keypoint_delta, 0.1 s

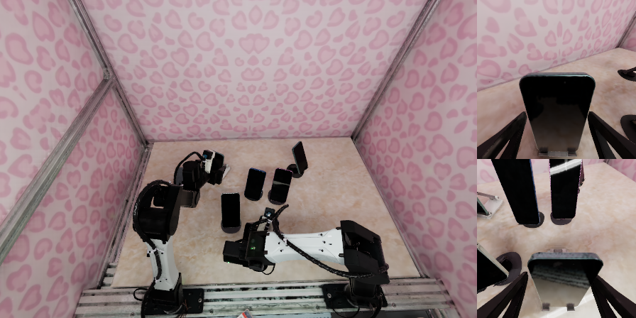R 98 771 308, 23 63 75, 96 0 -29, 84. L -105 778 607, 45 29 84, 88 -1 -47, 84. Camera 875, 0 77 64, 100 0 0

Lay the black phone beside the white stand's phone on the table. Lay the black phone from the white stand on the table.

R505496502499498500490503503 L499500502493495507498496499
